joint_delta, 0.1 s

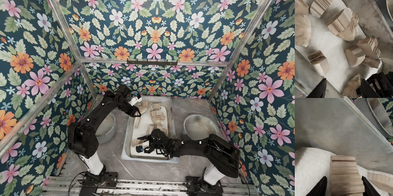R joints 58 94 41 22 -13 -54, 195 86 105, 22 82 -53, 78 17 60, 51. L joints -16 98 92 -63 32 14, 343 114 222, 13 -57 -81, -63 -68 38, 52. Camera -118 34 865, 69 2 -72, 4 -100 1

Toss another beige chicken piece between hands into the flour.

R501500501489498495501 L470559565509459341505
